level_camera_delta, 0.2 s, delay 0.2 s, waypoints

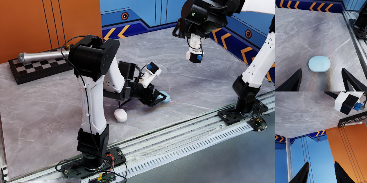R 156 485 957, -43 60 68, -90 -25 -35, 50. L 80 731 936, 77 44 47, 54 -4 -84, 76. Camera 790, 0 61 79, 100 0 0

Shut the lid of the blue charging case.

R500500501500500500501 L502487508507500497499
